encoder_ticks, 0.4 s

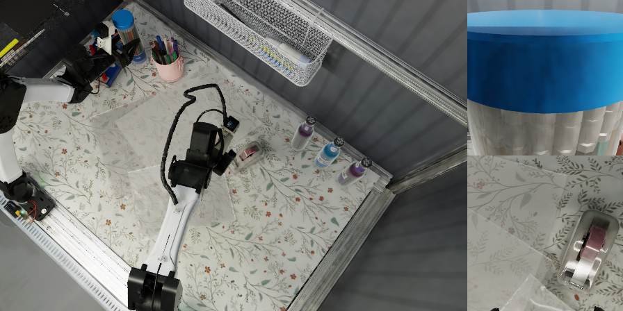R joints 24 109 96 -40 10 20, 469 -123 179, 60 10 -79, 4 -100 -9, 52. L joints 6 121 63 56 8 0, 578 343 160, 100 -3 -4, -3 -100 0, 58. Camera 244 -343 1120, 23 18 -96, 62 -78 0
2317,3286,3137,1598,2161,2277,52,2116,3424,2766,2683,2136,2048,58

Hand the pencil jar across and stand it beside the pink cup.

2290,3378,3198,1528,2229,2350,45,2151,3534,2993,2586,2202,2041,17
